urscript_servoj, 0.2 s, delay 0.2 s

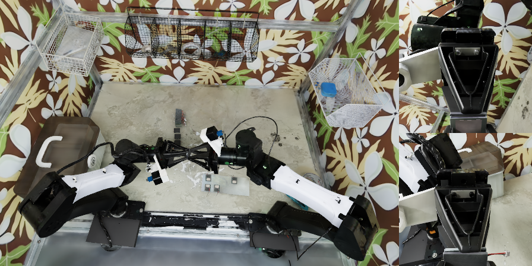R joints 50 60 39 8 -35 6, 141 25 280, 5 98 -19, 96 -9 -25, 28. L joints -34 59 12 65 52 61, 146 49 276, 4 -98 18, -26 -18 -95, 22. Camera -169 -16 926, 52 3 -85, 9 -100 2
servoj([0.8779, 1.0467, 0.6829, 0.1427, -0.6127, 0.1096]) # right
rq_move(176) # right
servoj([-0.5858, 1.0261, 0.2136, 1.1347, 0.9137, 1.0581]) # left
rq_move(194) # left

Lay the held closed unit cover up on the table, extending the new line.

servoj([0.8799, 1.0527, 0.6649, 0.1588, -0.6488, 0.1152]) # right
rq_move(213) # right
servoj([-0.6113, 1.0346, 0.2249, 1.1093, 0.9294, 1.0733]) # left
rq_move(134) # left
